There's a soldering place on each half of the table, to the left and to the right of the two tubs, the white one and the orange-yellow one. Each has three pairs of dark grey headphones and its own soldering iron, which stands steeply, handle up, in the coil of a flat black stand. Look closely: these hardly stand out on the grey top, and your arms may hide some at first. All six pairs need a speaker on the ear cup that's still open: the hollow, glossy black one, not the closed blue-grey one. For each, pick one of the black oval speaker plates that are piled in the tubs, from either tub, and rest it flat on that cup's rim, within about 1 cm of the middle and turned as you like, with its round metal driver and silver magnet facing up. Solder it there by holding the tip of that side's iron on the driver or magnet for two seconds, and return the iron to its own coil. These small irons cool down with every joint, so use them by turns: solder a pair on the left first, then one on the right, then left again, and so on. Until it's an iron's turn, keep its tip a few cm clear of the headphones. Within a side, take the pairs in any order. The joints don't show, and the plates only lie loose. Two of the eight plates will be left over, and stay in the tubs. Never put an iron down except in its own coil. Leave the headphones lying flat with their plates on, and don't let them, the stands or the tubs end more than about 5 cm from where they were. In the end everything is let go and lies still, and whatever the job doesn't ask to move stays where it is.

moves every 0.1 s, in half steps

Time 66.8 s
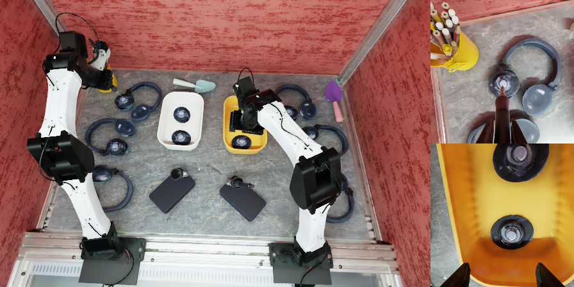C564 R531696361492597522599510493060 L411677397504587549598506481016

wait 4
R500512500496500499500 L500504502
R500524500493500496500 L500506502
R500550500487498495500 L500514502498500500490
R500574498479498491500 L500522502496500499490
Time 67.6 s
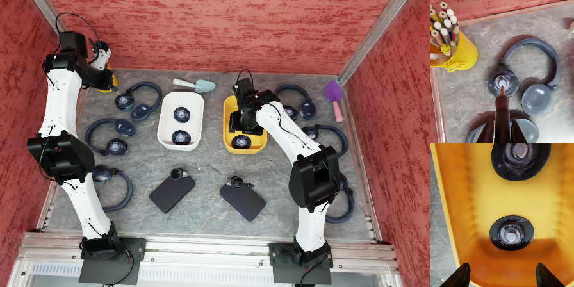C564 R531700361494598519599508492060 L411677397505587549598506480016

R503588497475498491500 L499530504494500501490
R503588497475498491500 L499534504492500500490
R503566497481498492500 L499530504494500501490
R503548497487498495500 L498522502
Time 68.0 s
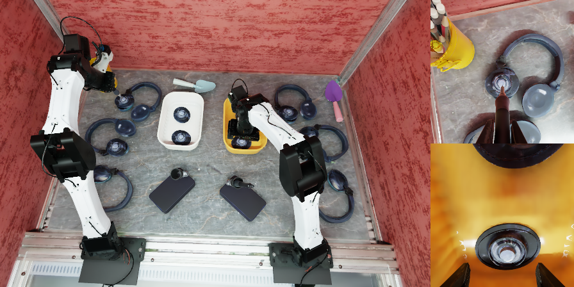C564 R531714360499600508600502492060 L411681398505589546598504480016

R502522498493498496500 L498510500
R500508500 L500510500
R500504500 L500510500
R500504500 L498510500
R500504500 L498510498
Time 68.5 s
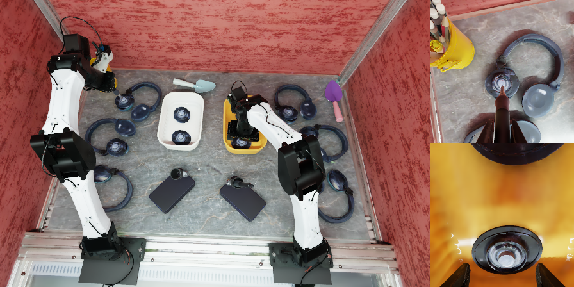C564 R531715360499600507600502492060 L411681398505589546598504480016

R500504500 L498510500
R500504498 L498510498
R503504497 L499510496
R503502497 L499510496
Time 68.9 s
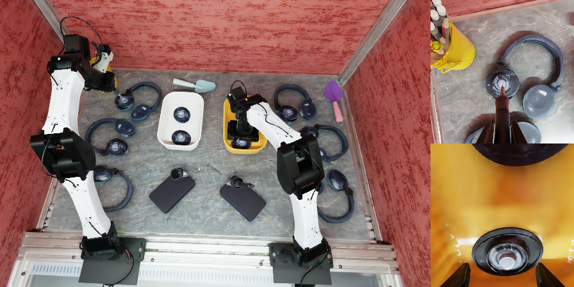C564 R531716360499600506600501493060 L411681398505588547598505480016

L499510496
L499510496
L498508498
L500508498
